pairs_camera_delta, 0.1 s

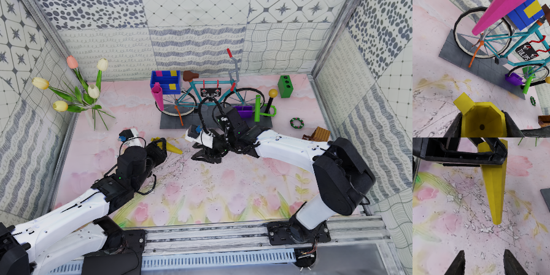R -37 50 807, -79 28 54, 8 -83 55, 36. L -160 23 800, 25 -54 80, 73 -44 -52, 36. Camera 858, -1 -51 -86

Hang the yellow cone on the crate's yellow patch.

R: grip=-1 | L: position x=+19 y=+4 z=-8 rotation rx=+0.8 ry=+1.4 rz=+7.3 grip=-36
